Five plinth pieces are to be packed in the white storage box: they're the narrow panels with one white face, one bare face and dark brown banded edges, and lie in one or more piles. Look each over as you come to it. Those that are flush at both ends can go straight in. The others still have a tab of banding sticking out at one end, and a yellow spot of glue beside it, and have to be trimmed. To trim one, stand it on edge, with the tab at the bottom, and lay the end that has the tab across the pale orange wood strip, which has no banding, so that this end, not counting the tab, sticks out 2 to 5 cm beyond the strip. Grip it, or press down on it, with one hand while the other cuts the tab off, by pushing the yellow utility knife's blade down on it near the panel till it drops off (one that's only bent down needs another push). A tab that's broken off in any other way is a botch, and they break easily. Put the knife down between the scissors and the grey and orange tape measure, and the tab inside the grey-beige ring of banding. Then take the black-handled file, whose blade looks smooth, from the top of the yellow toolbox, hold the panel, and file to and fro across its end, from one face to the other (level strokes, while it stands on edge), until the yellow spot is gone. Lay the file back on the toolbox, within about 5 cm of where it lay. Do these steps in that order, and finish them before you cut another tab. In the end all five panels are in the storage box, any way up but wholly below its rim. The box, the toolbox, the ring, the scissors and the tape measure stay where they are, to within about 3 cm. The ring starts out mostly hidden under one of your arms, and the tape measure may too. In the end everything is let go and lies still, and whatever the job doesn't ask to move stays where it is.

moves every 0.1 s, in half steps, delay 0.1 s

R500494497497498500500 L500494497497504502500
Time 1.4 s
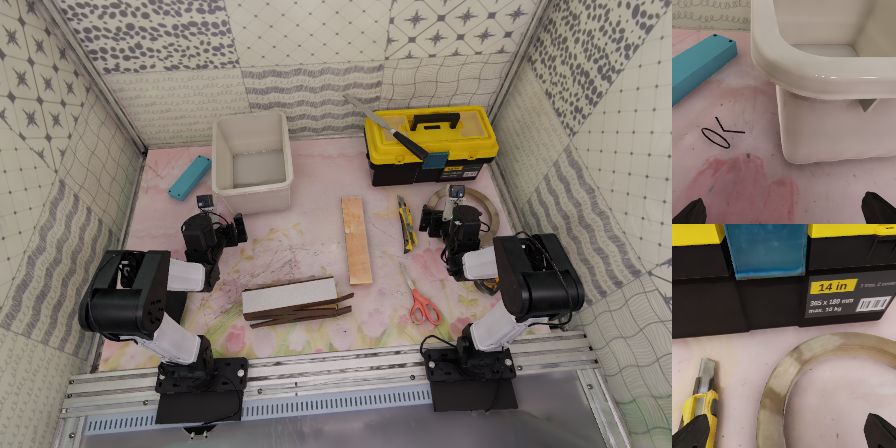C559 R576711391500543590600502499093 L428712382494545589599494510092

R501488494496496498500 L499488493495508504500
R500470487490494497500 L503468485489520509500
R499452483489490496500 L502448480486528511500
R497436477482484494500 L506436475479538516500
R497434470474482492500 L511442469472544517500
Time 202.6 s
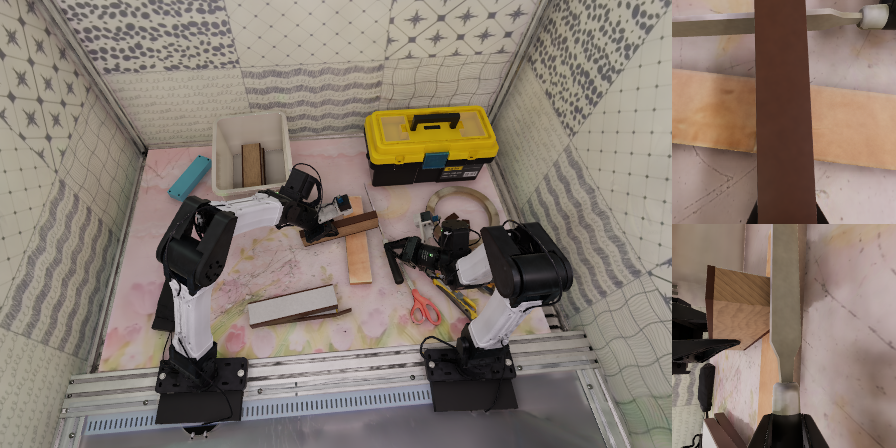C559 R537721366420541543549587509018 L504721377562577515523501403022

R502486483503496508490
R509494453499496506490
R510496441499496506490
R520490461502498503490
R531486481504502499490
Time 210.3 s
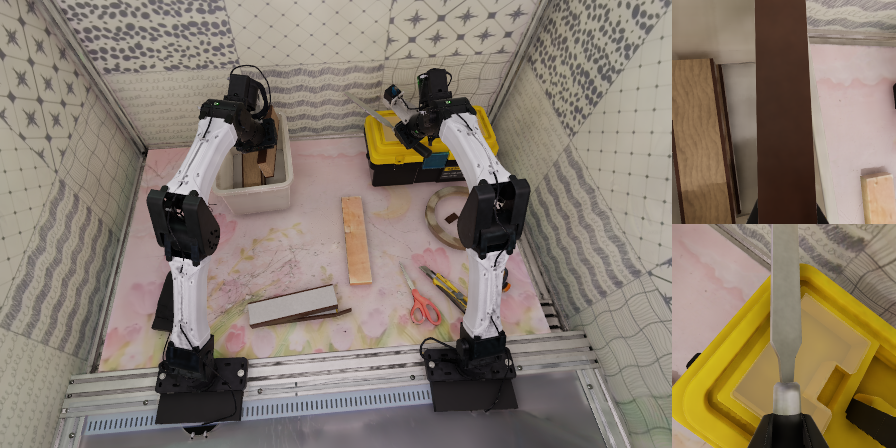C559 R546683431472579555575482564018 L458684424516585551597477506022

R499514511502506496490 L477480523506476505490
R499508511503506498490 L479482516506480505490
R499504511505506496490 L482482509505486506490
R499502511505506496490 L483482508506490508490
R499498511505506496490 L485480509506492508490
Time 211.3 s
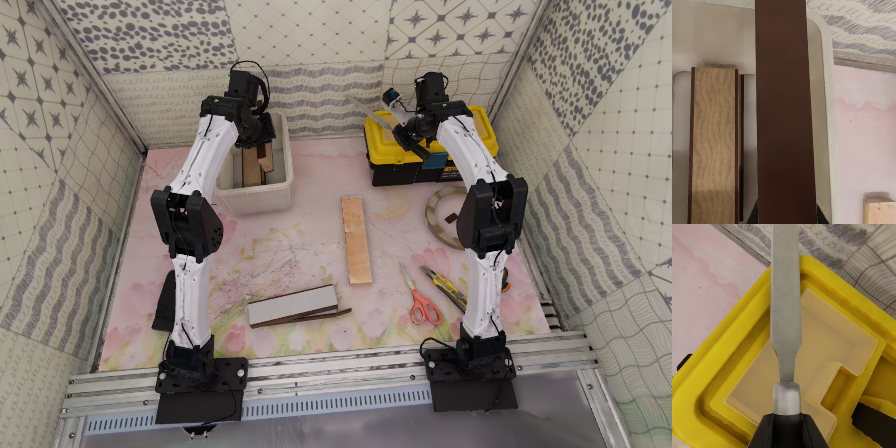C559 R546685432474579556575480563018 L455683427509584553596480517022

R501496502 L502492503
R501496502 L504492502
L501492502
L500494500
L500496497
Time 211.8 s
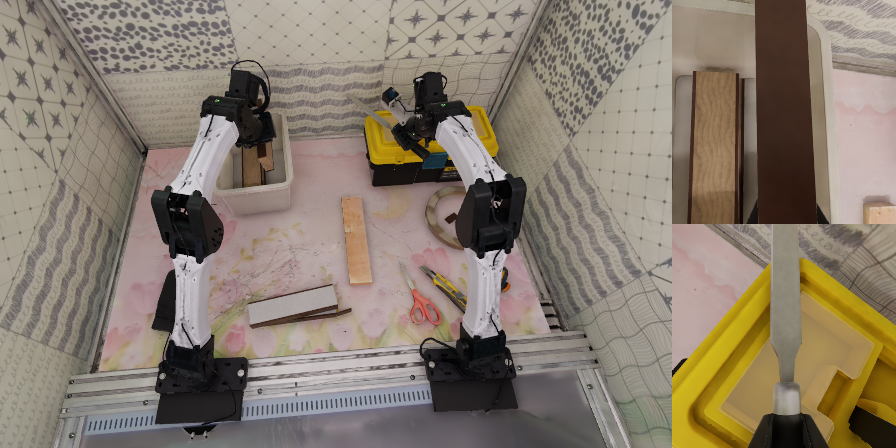C559 R546685433475579557576479562018 L456683427508583554596479517022

R500498497 L500494497
L500492497
L499486498
L499488498
L500488497
L500488497
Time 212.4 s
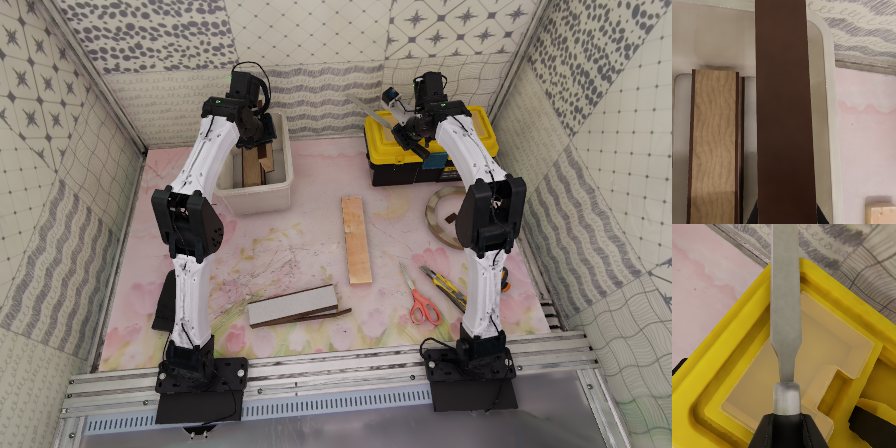C559 R546685432475579557576480562018 L455683427508584554596480517022

L499492498
hold
hold
L500506500
L500506500
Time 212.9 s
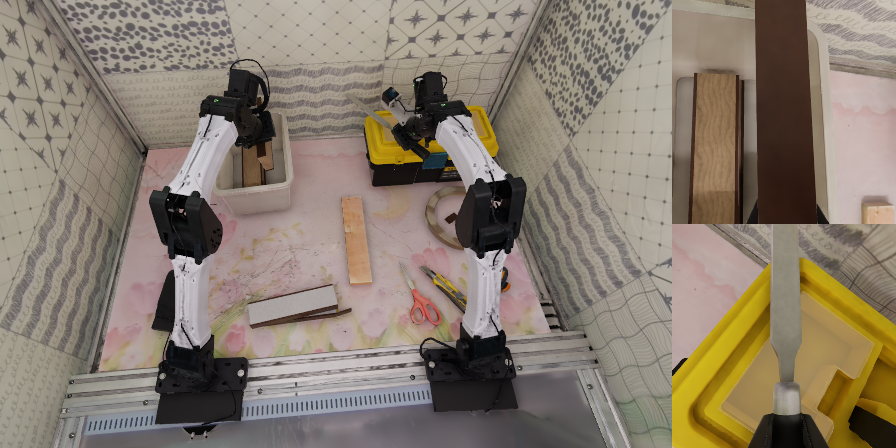C559 R546685432475579557576480562018 L455681427509583555596479516022

R499498498501500502514 L500506500
R499498498501500502514 L500506500
R500498497501500502512 L500506500
L500506500
L500506500
L500504500
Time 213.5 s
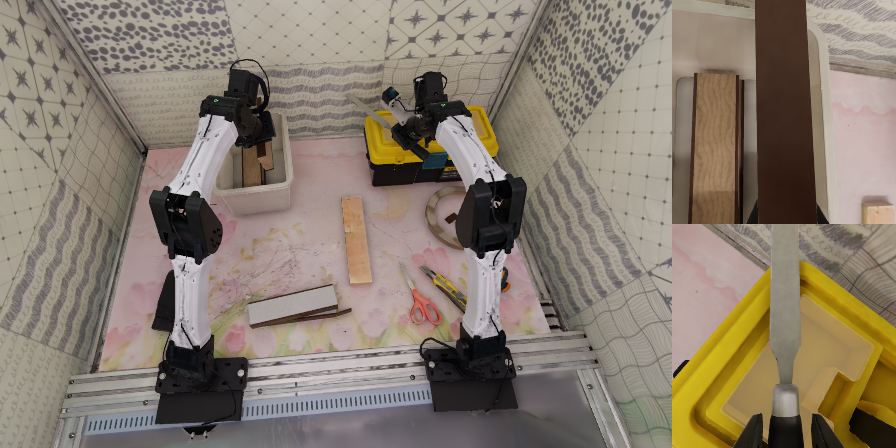C559 R546685433474578557576480562030 L455681427509583555596479517022

R502494496 L500512500497500502490
R502490496 L498522501
R504474495 L500542503496500505490
R504458492 L500562503498500507490
R516442475 L498574504501500507490
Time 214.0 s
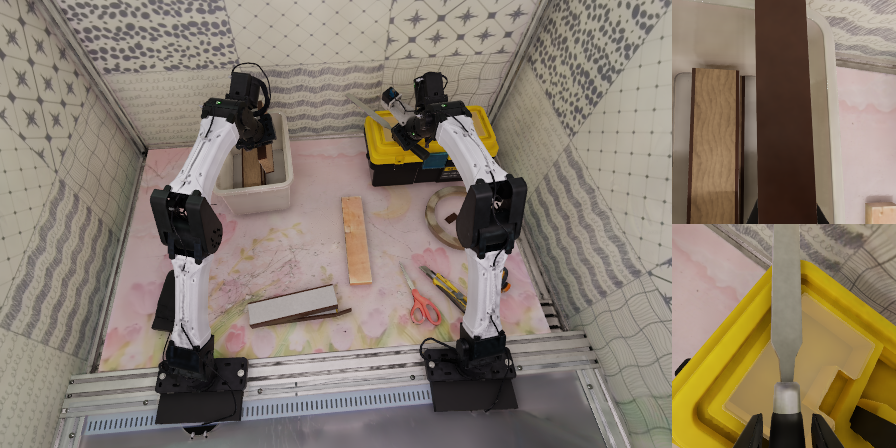C559 R546683432474578557576480562030 L455688426508585552597481517022

R528440458 L499568511506500505490
R536450432 L501544517514500505490
R541454420497502500500 L501524524517500502490
R538462425 L501506524520500502490
R504470431498502501500 L501504524517500502490
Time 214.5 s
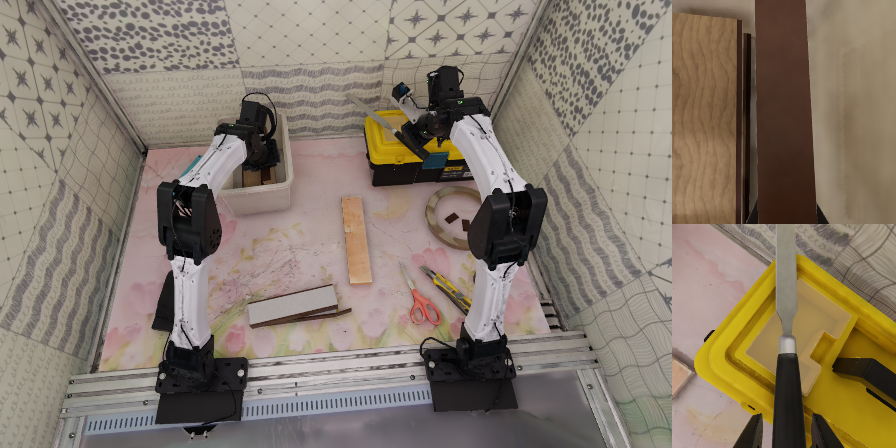C559 R551673420474578557577481561030 L455706425506587548597483518022

R477480432498502504500 L500508520515500503490
R469490443496504505500 L501506517512500503490
R449488448498506507500 L500514513510500503490
R442484454501510507500 L500516513508500504490
R448486459501512507500 L499514511508500504490
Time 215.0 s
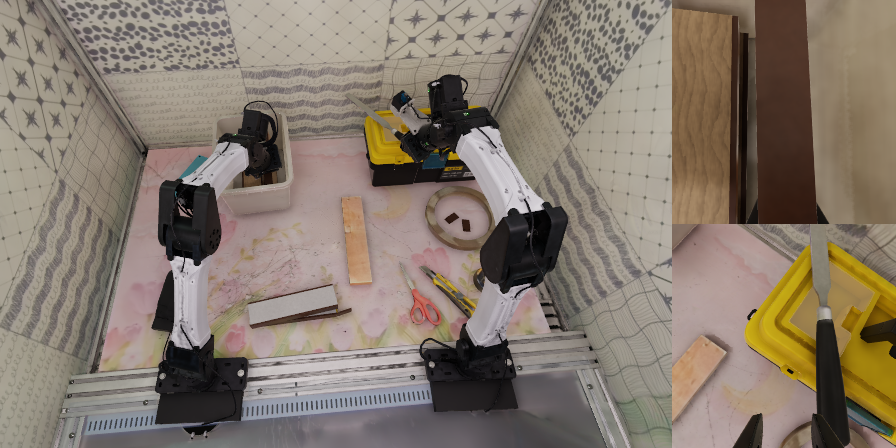C559 R545670407471579555578486561030 L455711426507585552597482518022

R448484462502516509500 L500520510505500504490
R453482468503518510500 L499528508505500504490
R467486480503518508500 L499522508505500504490
R469486483502518509500 L499528508
R476486488502518509500 L499526508
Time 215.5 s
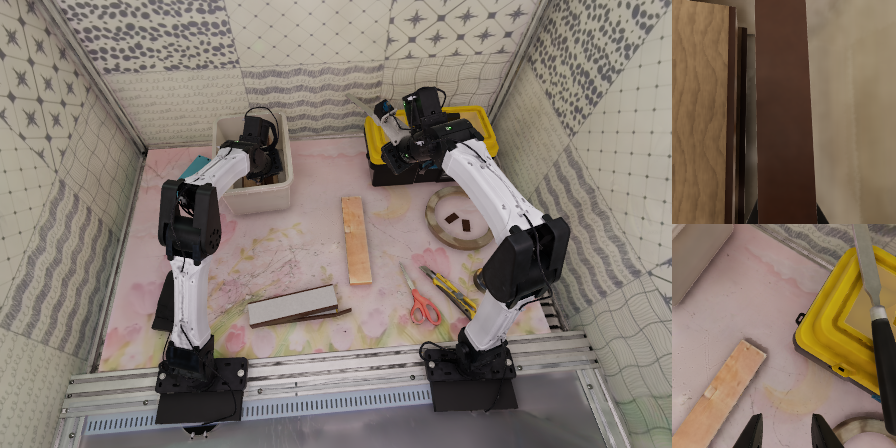C559 R534669399469578555581491558030 L455715426507584553597481518022

R480488490503516508500 L499524508
R480488490503514508500 L498530507
R482486494503514508500 L498532504
R484486495503514508500 L498534504
R488488497504512505500 L497534502
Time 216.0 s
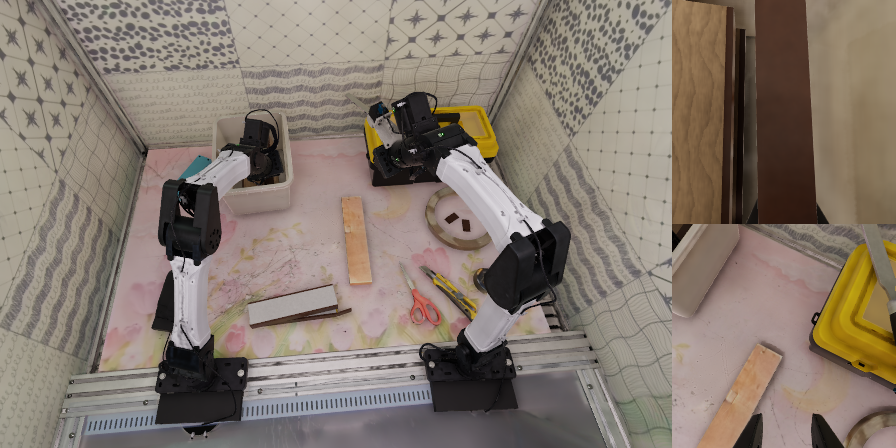C559 R529668395469577555585497553030 L456716427507583555596480517022

R490490497504510505500 L497534502496502505490
R490488497504510505500 L497534502496502505490
R489488499503512508500 L497538502496502505490
R490488500504510505500 L497538502496500505490
R491490502504510505500 L497540502496500505490
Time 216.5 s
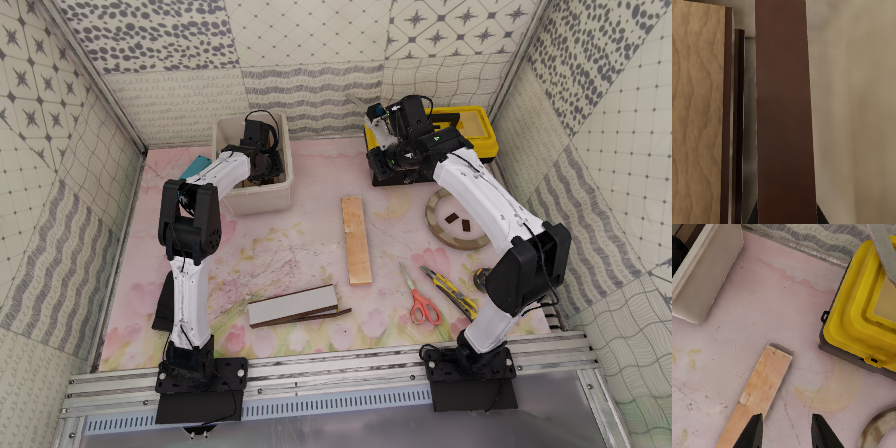C559 R527667393468577555587501549030 L456716428508583556597480517022

R495490504505508504500 L497542500495500506490
R496490505507506502500 L496542498495500506490
R499490506506506501500 L496542498494500505490
R499488508507504499500 L496542498494500505490
R499490508507504499500 L496536498494500505490
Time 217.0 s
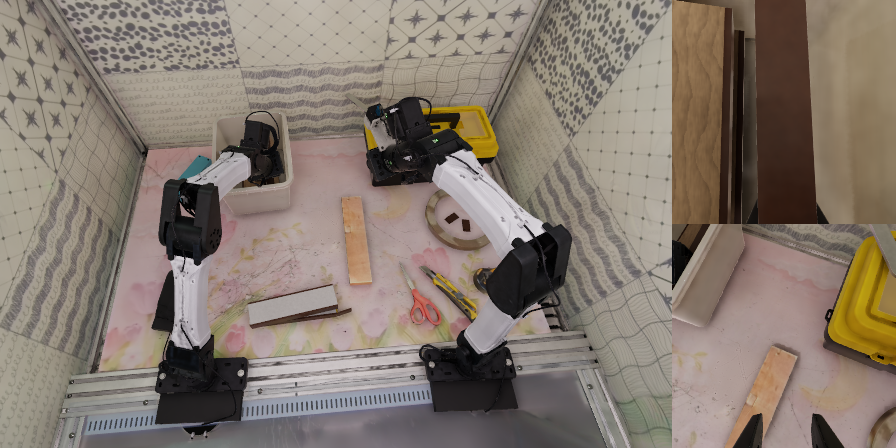C559 R526667393468577556588503547030 L456719428507583555597481517022

R499490508507504499500 L499522498
R499490506 L498504501
R501494504 L500494503
R501496502 L501494502
L501494502
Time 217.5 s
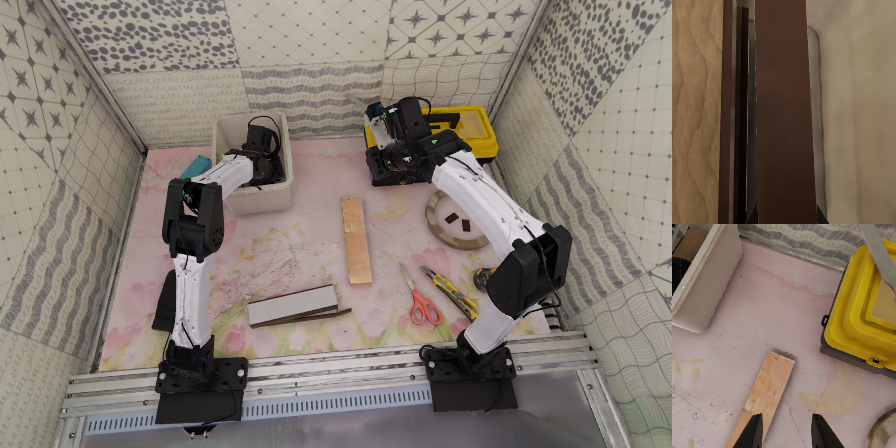C559 R526666394469575559589501546030 L455722427505584554597483517022

L501494502
L501494502
L501494502
L501494502
L501496502
L501496502
L501496502
hold
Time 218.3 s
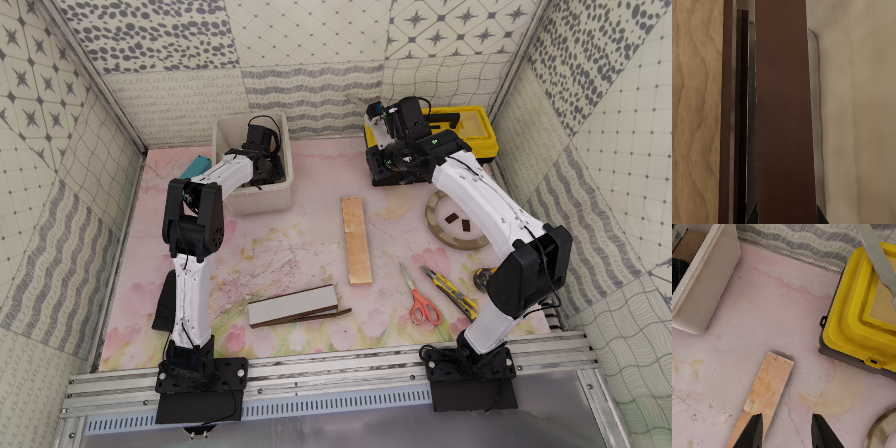C559 R526666394469575559589501545030 L455721428505584554597483517022

hold
hold
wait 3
L502502499500500500514
L502500499500500500510
L502500499500500500509
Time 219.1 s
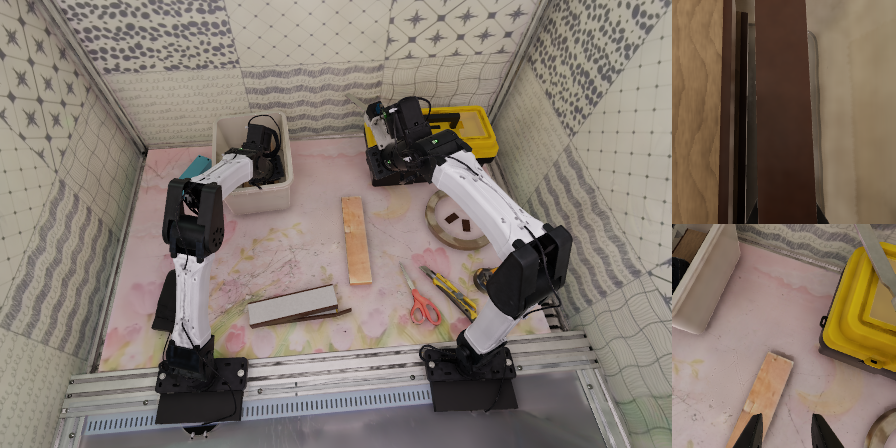C559 R526666394469575559589501545030 L455721428506584554597482517032

L498504497
L495506496
L494506495
L494500495
L495492494
L494474492
L491454492
L485428484500502500500
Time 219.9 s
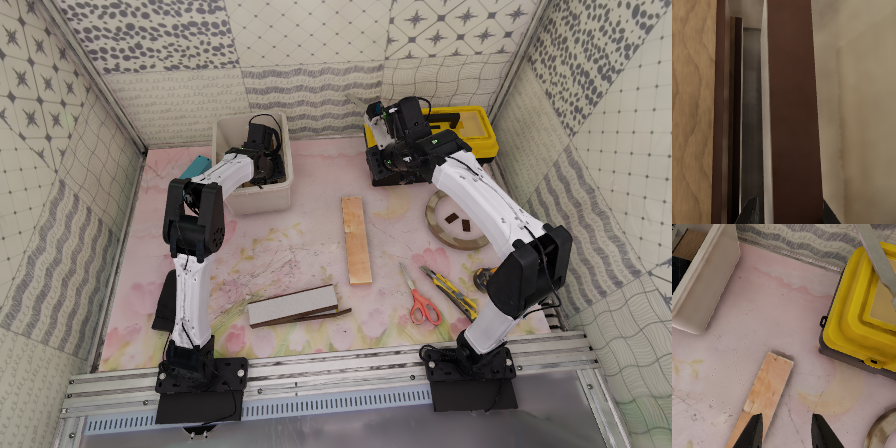C559 R526666394469575559589501545030 L456720428506584554597483517032

L478404479
L473376462507502499500
L469360451512502499500
L474360431513504500540
L479376415510508503540
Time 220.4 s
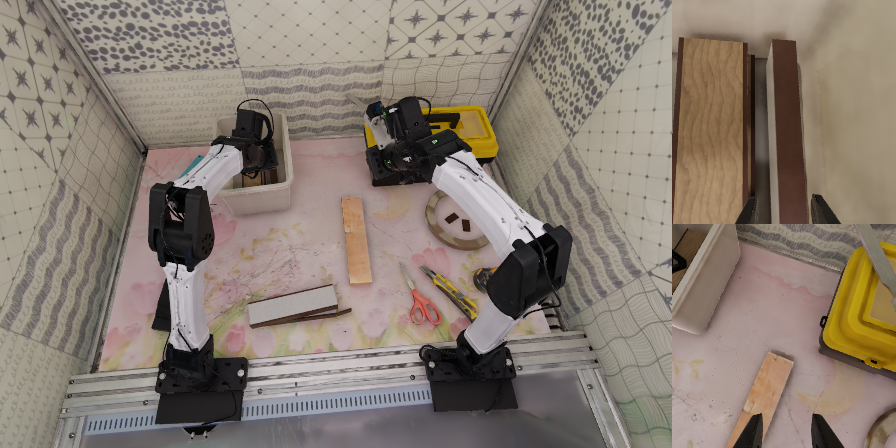C559 R526666394469575559589501545030 L452698423506579560597481515049

L489418405504514505536
L498454400499518506515
L506484409496520505508
L516502409495524506500
L524508408495530506500
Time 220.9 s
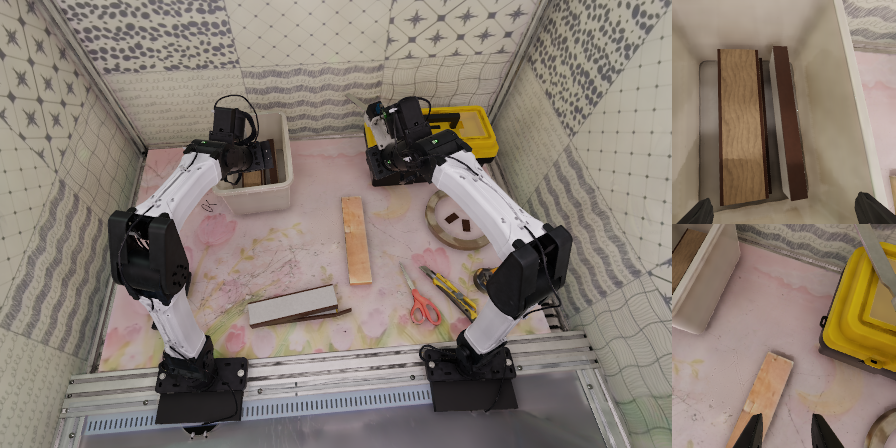C559 R526666394469575559589501545030 L450685407508577563598484507084

L532508404496534508500
L533502406499536506500
L533502406499536506500
L533506409499536506500
L530512408499536506500
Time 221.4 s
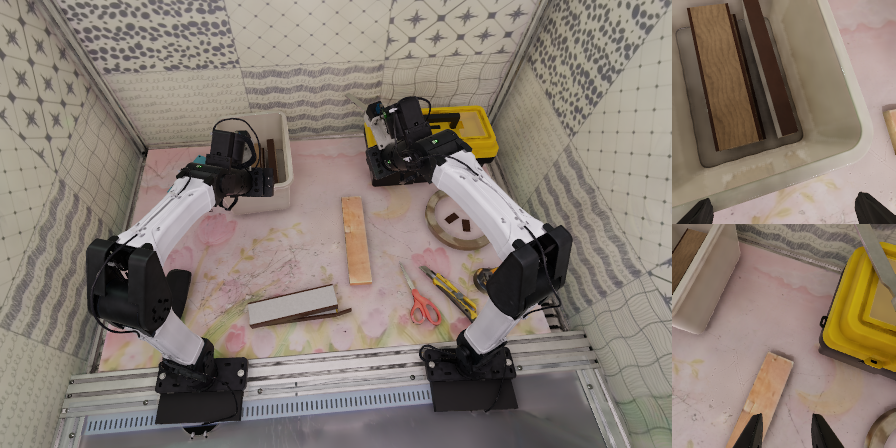C559 R526666394469575559589501545030 L455687389515579559599490488084

L529520407498538504500
L526524403496538505500
L521516433500528503500
L521518433498528501500
L521526426497528502500
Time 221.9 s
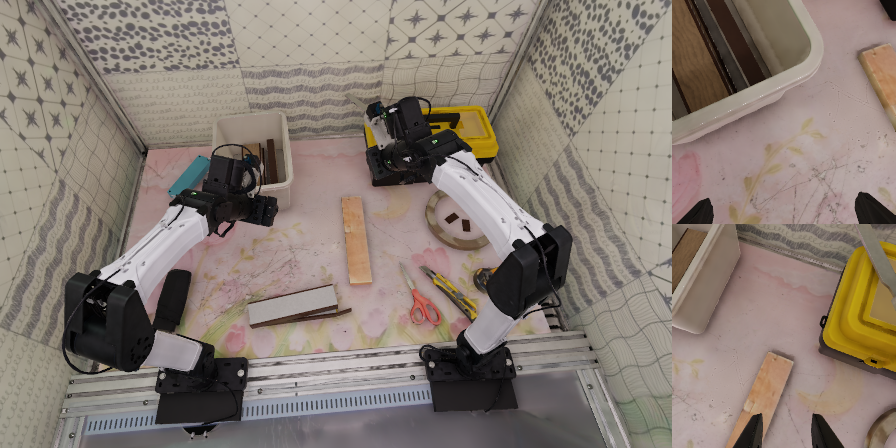C559 R526666394469575559589501545030 L458689375523580556595494470084

L521534407495532504500
L521524426497528502500
L521524426496528501500
L521530420494528502500
L525542402491532505500
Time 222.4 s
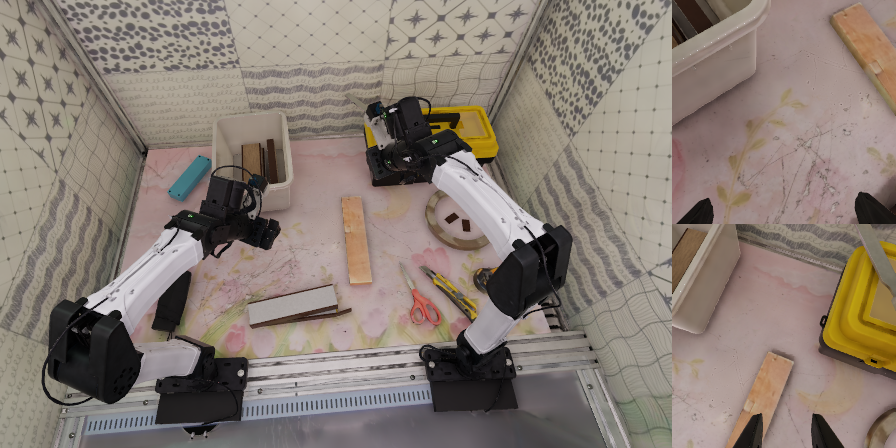C559 R526666394469575559589501545030 L461693362528581552590496456084

L520532421492526503500
L518532422492526503500
L519536417491526505500
L523544399489532506500
L523542393489536509500
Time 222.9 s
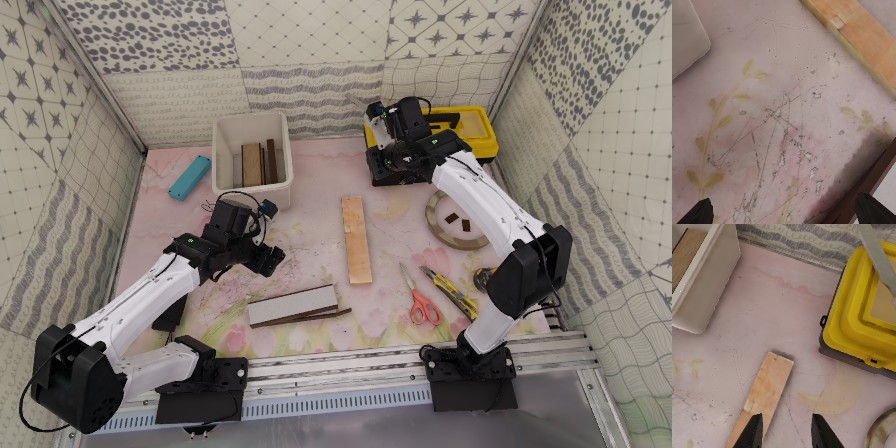C559 R526666394469575559589501545030 L466698347535582546581499441084

L520542396489536509500
L514540413489530509500
L508542415489534511500
L507542418489536511500
L503538432490530510500
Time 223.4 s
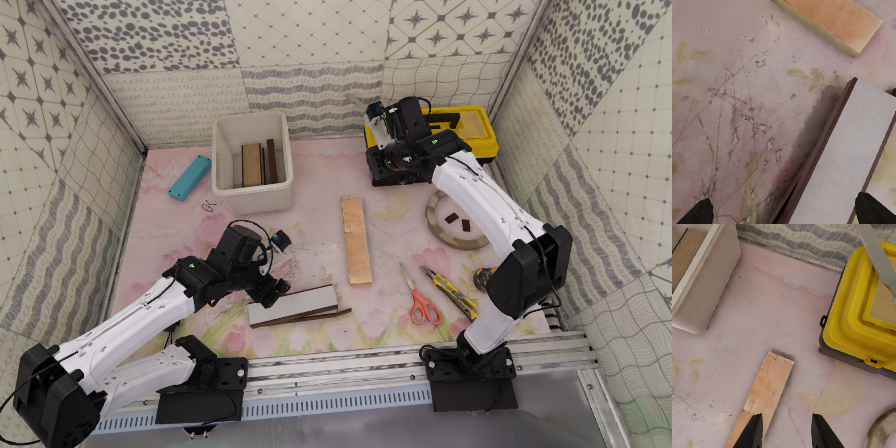C559 R526666394469575559589501545030 L471702332540584537566501425084

L503540439489534511500
L503542445489536511500
L505538451489532509500
L505544458487534510500
L506542465487534510500
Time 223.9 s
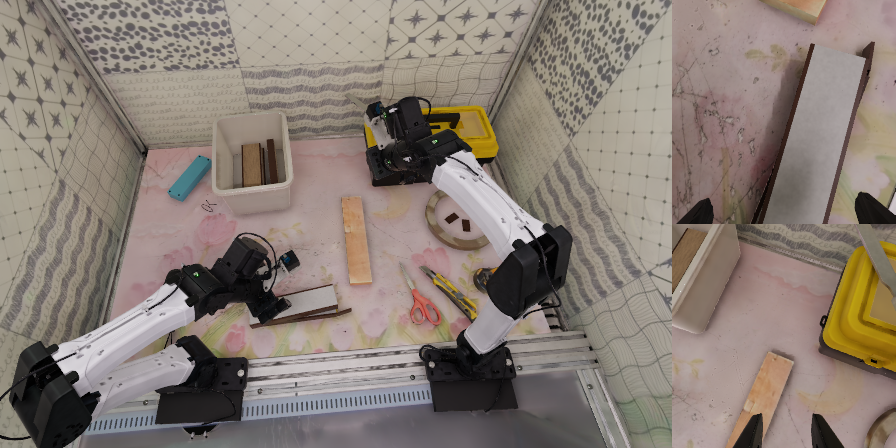C559 R526666394469575559589501545030 L472706326541586529551504414084

L507542469489534509500
L506532475491526505500
L507524479494524502500
L509526483492526503500
L509528483492528503500
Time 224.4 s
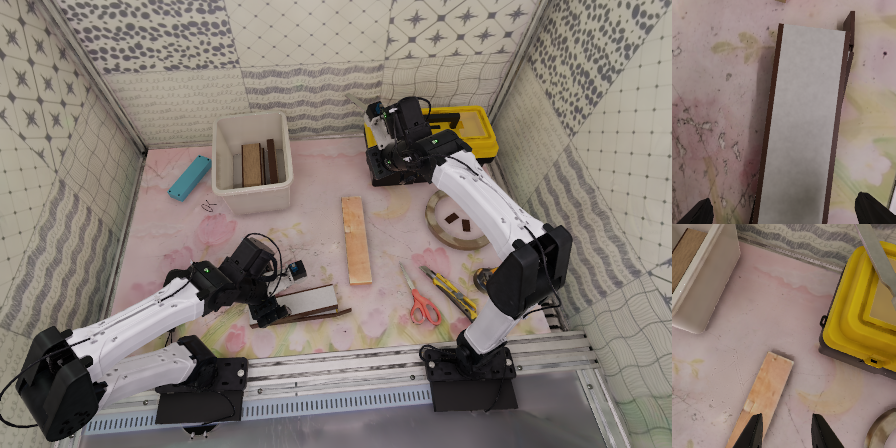C559 R526666394469575559589501545030 L473710324540589520537504407084

L508524484491524502500
L507516487494522499500
L509512488494520499500
L506508488494514499500
L506504488493510498500
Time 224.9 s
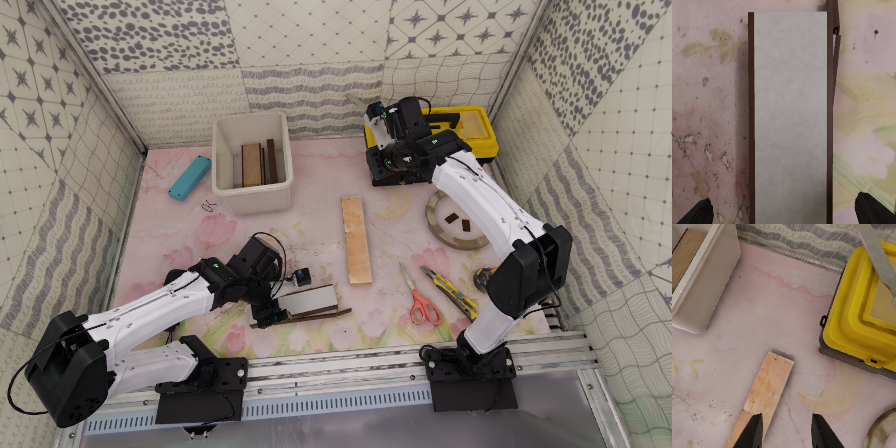C559 R526666394469575559589501545030 L474714324539591513526503403084

L505500491495506496500
L505498491494504495500
L505498491494504495500
L504498492495502496500
L502500493
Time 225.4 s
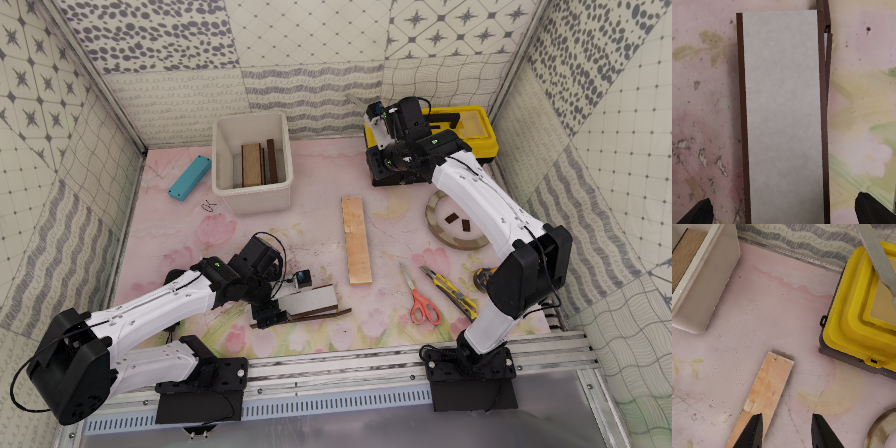C559 R526666394469575559589501545030 L475714323540591511523502403084

L499500496
L498502497
hold
L498502497
hold
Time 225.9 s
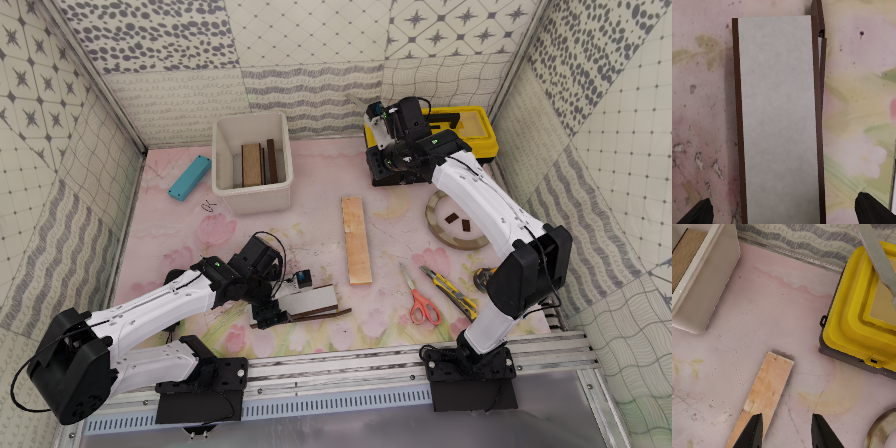C559 R526666394469575559589501545030 L475714323541591510523501403084

hold
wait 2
L501506502
L504512502
L509524505
L513532507
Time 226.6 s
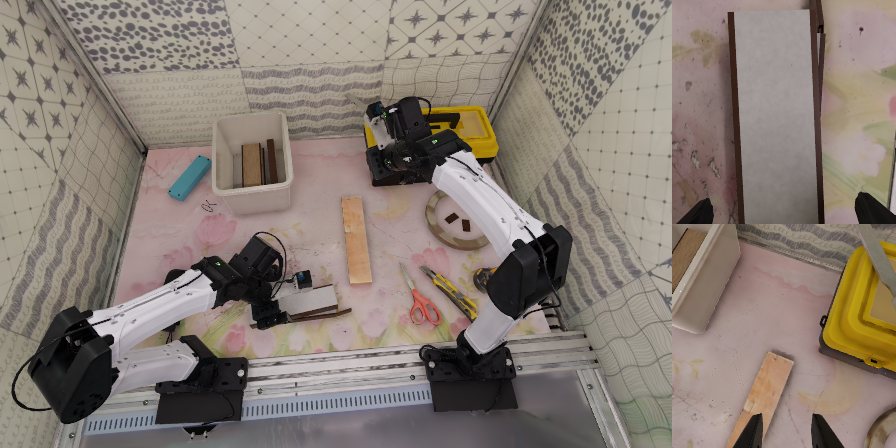C559 R526666394469575559589501545030 L475715322540591509523500403084

L512528506
L510530503
L509528505503496498500
L508530504
L504524502
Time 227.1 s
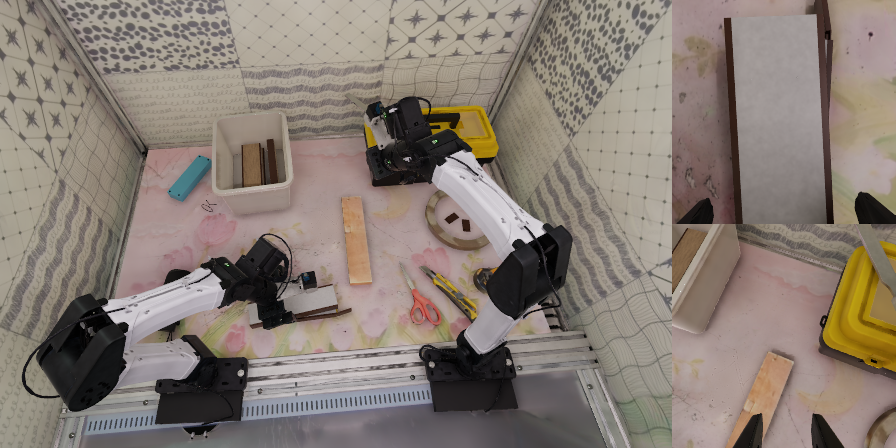C559 R526666393469575559589501545030 L478719323541591509523500403084

L504522502
L504524502
L503528500
L501526502501496502500
L501522502
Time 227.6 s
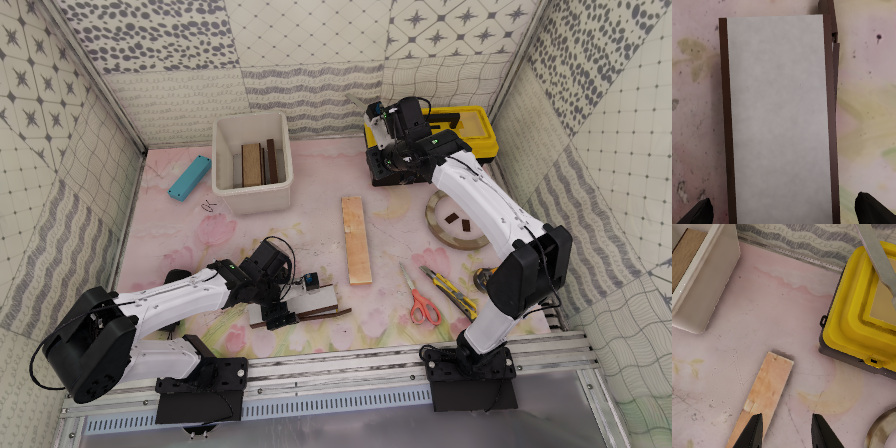C559 R526666393469575559589501545030 L479722324542590509523500403084

L498518501
L497516500
L496514498
L495514496
L493514498
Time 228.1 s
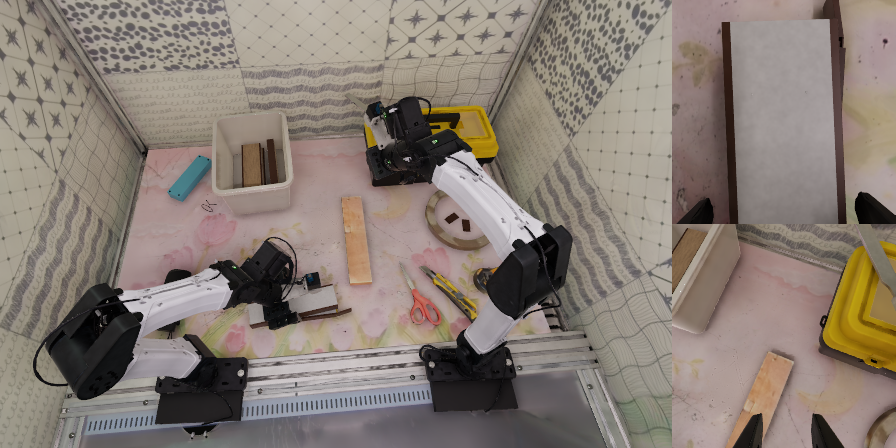C559 R526666393469575559589501545030 L480722324542590510523500403084

L492514496
L493512498
L497506500
hold
hold
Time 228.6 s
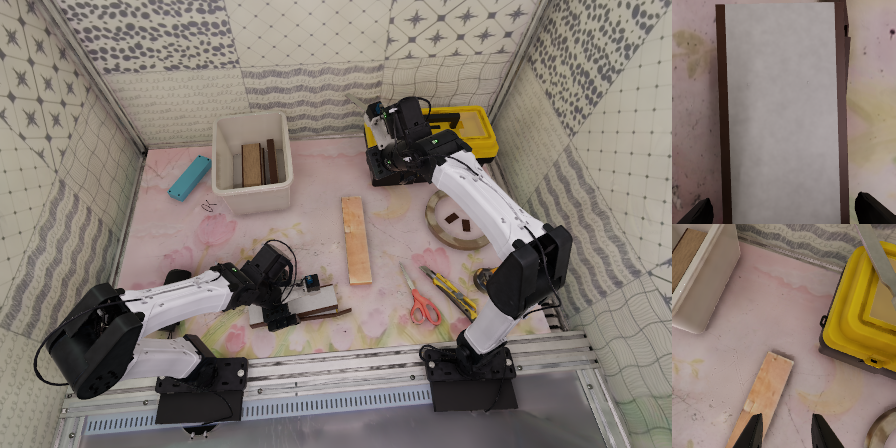C559 R526666393469575559589501545030 L479724324541590511525501403084

hold
hold
hold
L499500498498500501460
L499500498498500501460
L499500498498500501460
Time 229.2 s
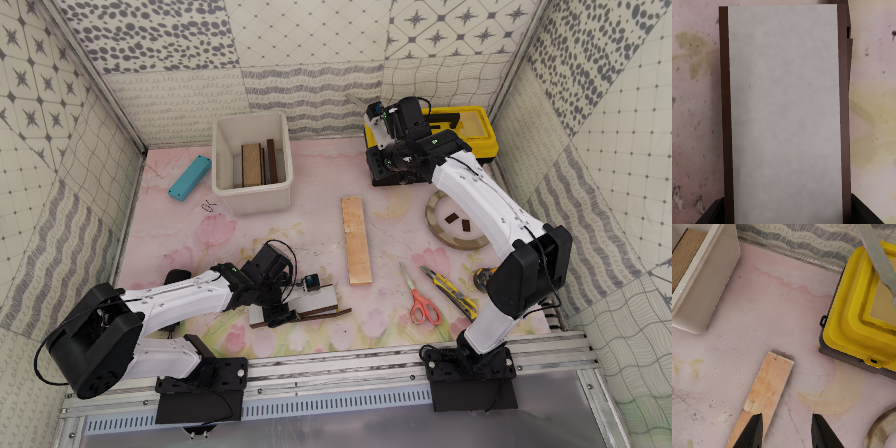C559 R526666393469575559589501545030 L479724324541590511525501403060

L499500498500500500460
L499500498500500500460
L499500498500500500460
L499490498
L499478498
L499452496
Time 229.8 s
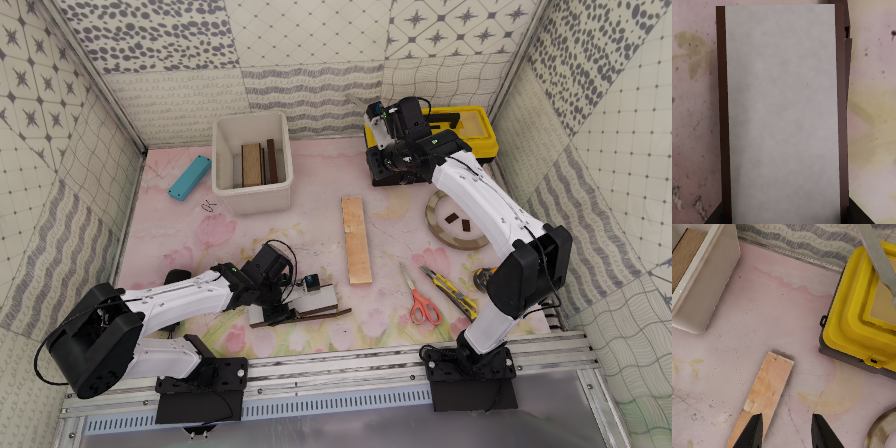C559 R526666393469575559589501545030 L479724324541591511525501403060

L501424494500498500490
L511394489503492498490
L519378482505484494490
L511380489502474493490
L497390502501464494490
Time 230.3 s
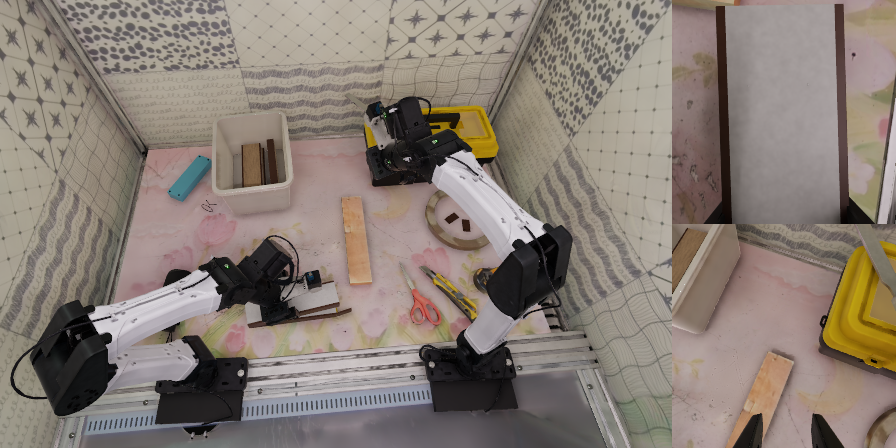C559 R526666393469575559589501545030 L481708320541590513527502404060

L481410535500460497490
L476424560502462496490
L473434572504466495490
L473440582505470496490
L478440583506476495490
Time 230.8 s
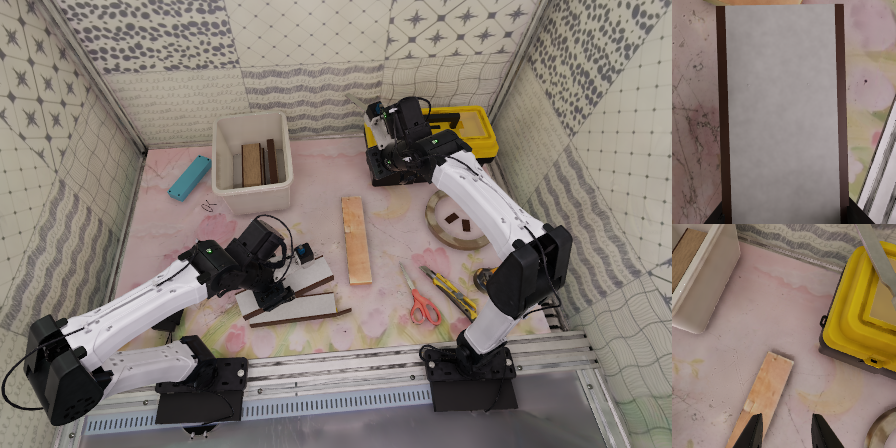C559 R526666393469575559589501545030 L476696329536591521549500413060

L479438587508478494490
L488446565509488493490
L489448564509488493490
L489450570509488493490
L484446586511484491490
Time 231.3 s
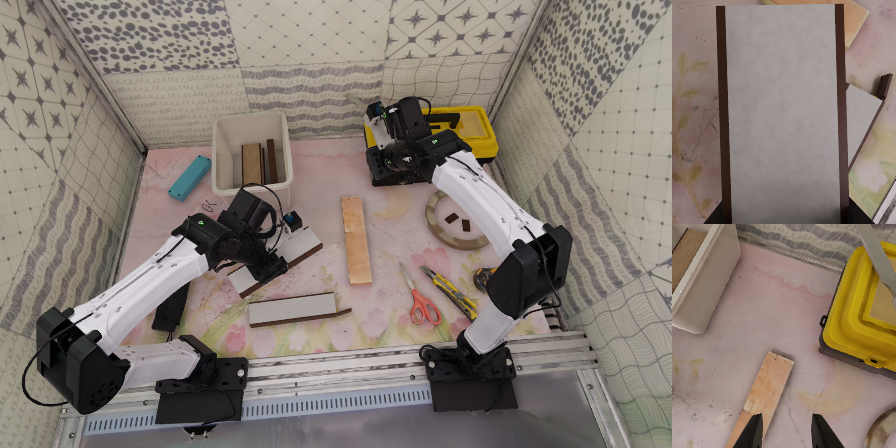C559 R526666393469575559589501545030 L471691342532591526562501422060

L490450571511488491490
L491456570511490491490
L488460575511488491490
L481460593511484491490
L486462577513488490490
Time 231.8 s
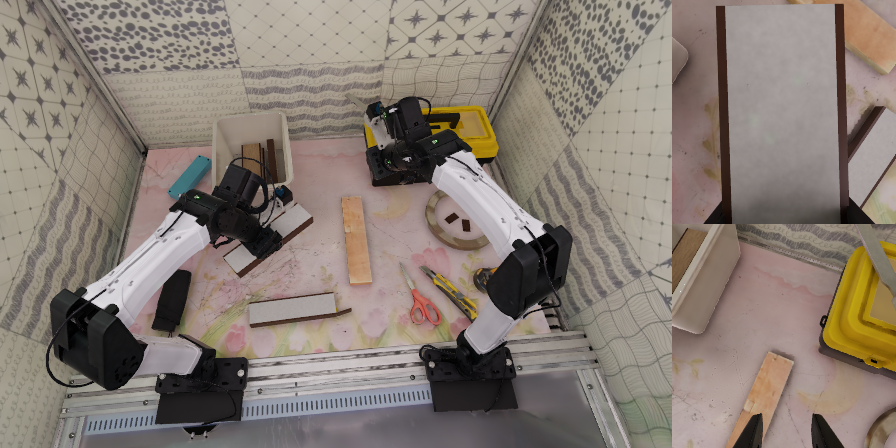C559 R526666393469575559589501545030 L465688356528591530572501430060

L490462579514488489490
L490464584515488491490
L484462604515484491490
L490462589515486491490
L488462588518486491490
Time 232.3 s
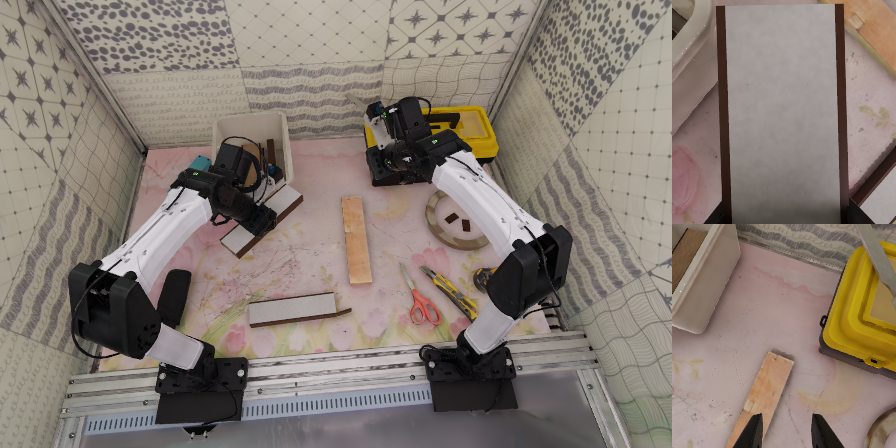C559 R526666393469575559589501545030 L461688369525591532579500438060

L486460592518482491490
L478460608518478491490
L481462593518482491490
L480462592518482494490
L477462594518480494490
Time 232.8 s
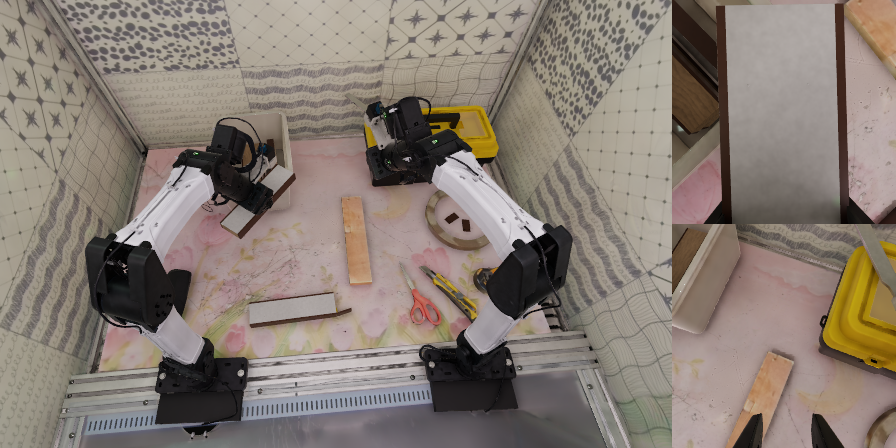C559 R526666393469575559589501545030 L457688381523591536585499447060

L471460609519476495490
L474466584515480496490
L474464584516478498490
L473458589518476496490
L469456597518474496490
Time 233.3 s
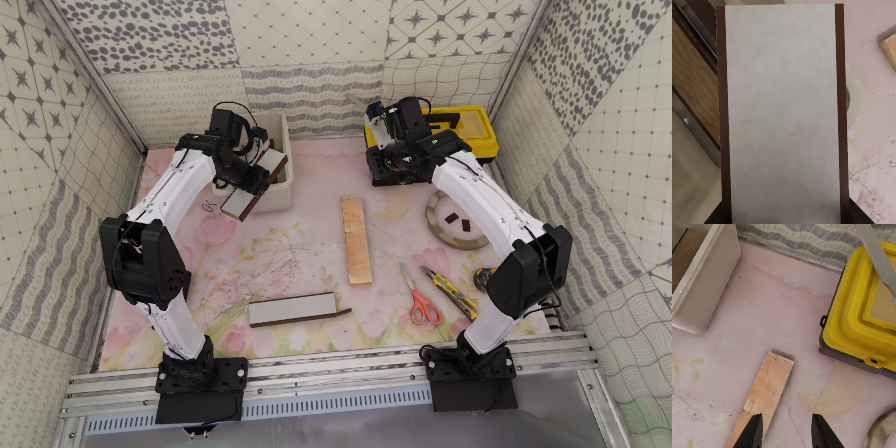C559 R526666393469575559589501545030 L454687396519589541591500458060

L462460601515470496490
L459462598513468497490
L466464583513472497490
L466464577513468497490
L465464573512466499490
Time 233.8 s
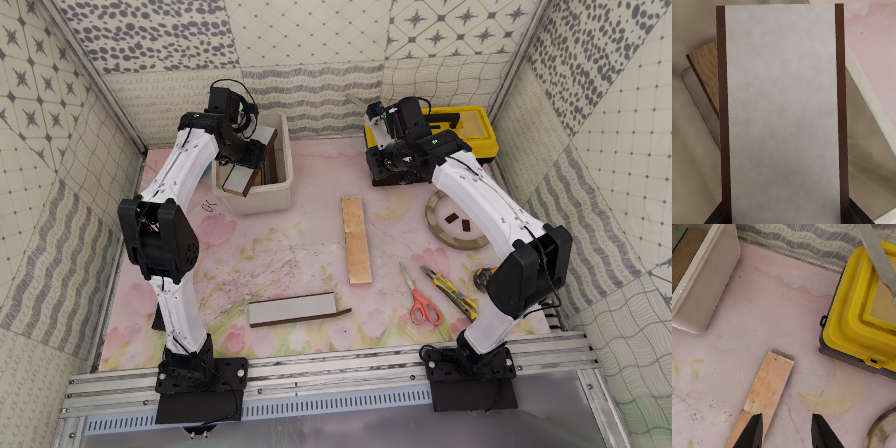C559 R526666393469575559589501545030 L448685412512588546596501473060

L471462563512472499490
L469470557512470499490
L467478546512470499490
L470478543512472499490
L472480542514470499490
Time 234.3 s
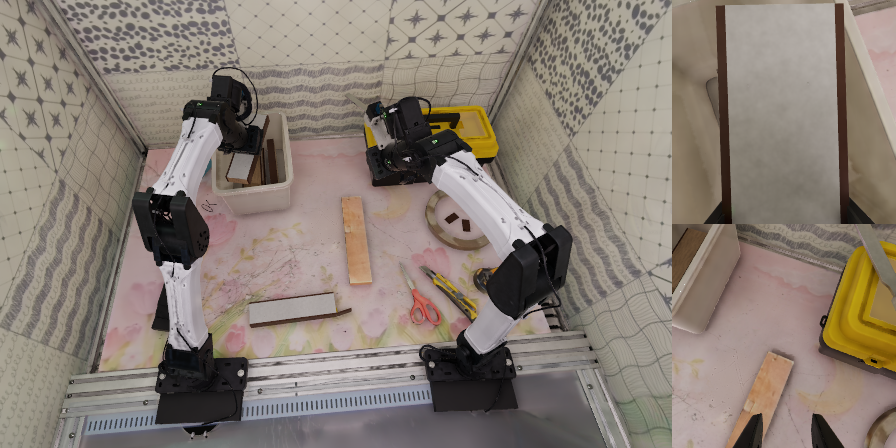C559 R526666393469575559589501545030 L446685421505587549599500489060

L475480540516470501490
L475478537516470501490
L481474538518476501490
L482472539520476500490
L482472539520476500490
